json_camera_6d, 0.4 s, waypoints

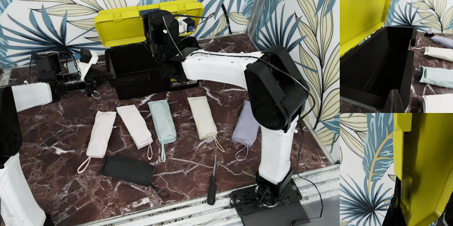R -58 -299 704, -23 -79 56, 1 58 82, 4. L -207 -126 780, 85 -24 46, 46 75 -47, 0. Camera 722, 0 -56 -83
{"right": {"position": [-0.058, -0.299, 0.704], "rotation": [0.974, -0.194, 0.120, 0.014, 0.577, 0.817], "gripper": 0.004}, "left": {"position": [-0.207, -0.126, 0.780], "rotation": [0.236, -0.616, -0.751, 0.463, 0.751, -0.471], "gripper": 0.000}}

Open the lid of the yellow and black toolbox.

{"right": {"position": [-0.068, -0.330, 0.715], "rotation": [0.969, -0.214, 0.125, 0.028, 0.594, 0.804], "gripper": 0.000}, "left": {"position": [-0.209, -0.115, 0.792], "rotation": [0.243, -0.660, -0.711, 0.479, 0.719, -0.504], "gripper": 0.000}}
